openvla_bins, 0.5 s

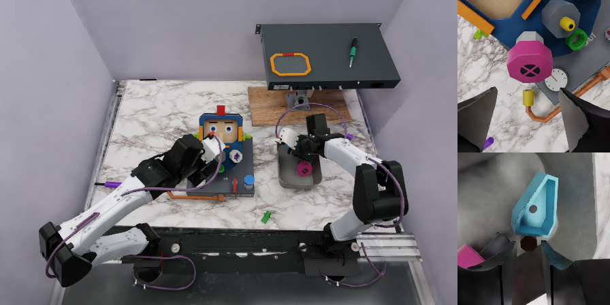R 289 0 1041, -23 7 97, 33 -93 15, 29. L -109 30 855, 31 -24 92, 66 75 -2, 75. Camera 956, 1 -49 -87

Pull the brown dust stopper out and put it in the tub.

129 118 110 128 129 129 87 128 128 128 128 128 128 216
